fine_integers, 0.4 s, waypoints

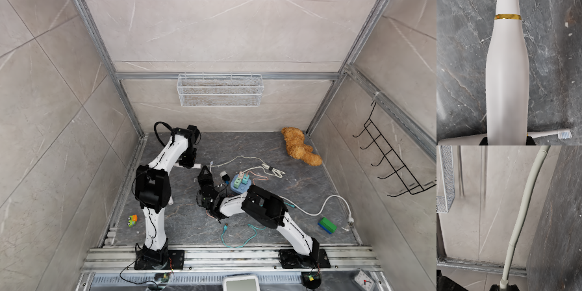R 375 125 126, 99 10 3, 4 -10 -99, 9. L 396 208 130, 9 7 -99, 99 -14 8, 24. Camera -121 67 886, 65 -1 -76, -1 -100 1
37529,12501,12621,-13007,10564,-12229,914,39622,20830,12958,23579,20558,1820,2358

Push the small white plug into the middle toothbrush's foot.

37727,13220,12671,-12822,10760,-12271,0,39723,21668,12735,23426,21083,2113,0
